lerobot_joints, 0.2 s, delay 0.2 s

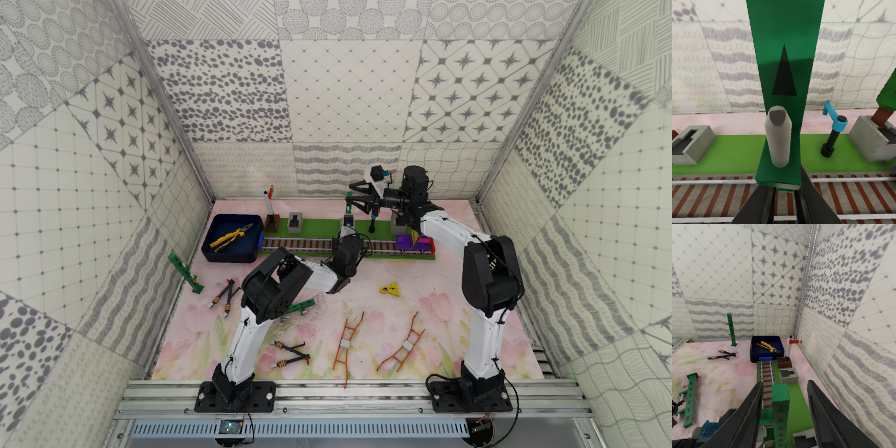R joints 17 116 91 17 -58 -15, 478 -3 293, 25 97 -6, 96 -24 14, 47. L joints -44 126 69 45 -40 -7, 480 3 121, 98 -4 -17, -4 -100 0, 17. Camera -135 44 878, 64 0 -76, 0 -100 0
{"right_j1.pos": 17.4, "right_j2.pos": 115.9, "right_j3.pos": 91.0, "right_j4.pos": 17.4, "right_j5.pos": -57.7, "right_j6.pos": -15.3, "right_grip.pos": 52, "left_j1.pos": -43.7, "left_j2.pos": 126.3, "left_j3.pos": 69.1, "left_j4.pos": 45.3, "left_j5.pos": -40.1, "left_j6.pos": -6.6, "left_grip.pos": 18}

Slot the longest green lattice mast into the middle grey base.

{"right_j1.pos": 16.9, "right_j2.pos": 116.4, "right_j3.pos": 91.5, "right_j4.pos": 14.7, "right_j5.pos": -59.8, "right_j6.pos": -15.9, "right_grip.pos": 52, "left_j1.pos": -43.7, "left_j2.pos": 126.3, "left_j3.pos": 69.1, "left_j4.pos": 45.2, "left_j5.pos": -40.1, "left_j6.pos": -6.6, "left_grip.pos": 13}
